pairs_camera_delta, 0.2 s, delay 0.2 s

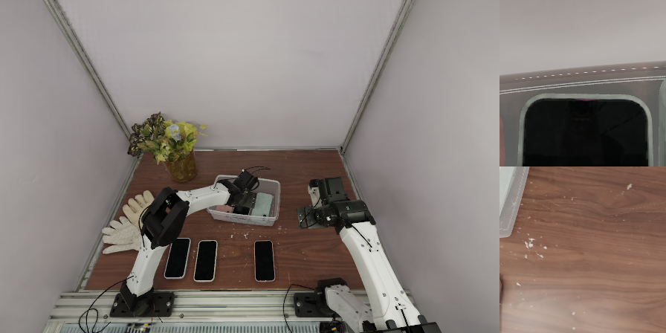R 219 173 741, -4 27 96, 99 -9 6, 89. L -25 150 986, 15 23 96, 97 16 -19, 75. Camera 871, -2 -66 -75

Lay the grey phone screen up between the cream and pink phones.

R: position x=+8 y=-15 z=+1 rotation rx=+2.8 ry=-2.5 rz=-3.1 grip=+1 | L: position x=-13 y=-83 z=-117 rotation rx=+1.9 ry=+0.5 rz=-0.8 grip=-15
